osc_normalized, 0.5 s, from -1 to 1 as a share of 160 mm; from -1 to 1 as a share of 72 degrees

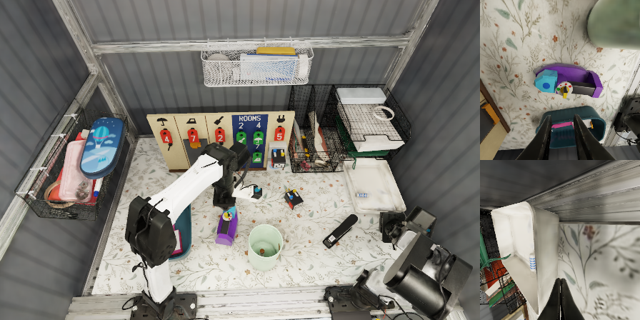R 242 -472 43, 65 -19 -74, -75 4 -67, 0. L 275 101 164, -2 1 -100, -100 8 2, 28. Camera -112 57 900, 61 -1 -79, -4 -100 -2

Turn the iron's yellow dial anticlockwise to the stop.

[0.000, 0.000, 0.000, 0.000, 0.000, 0.000, 1.00, -0.041, 0.024, -0.162, 0.014, 0.020, 0.005, 0.42]
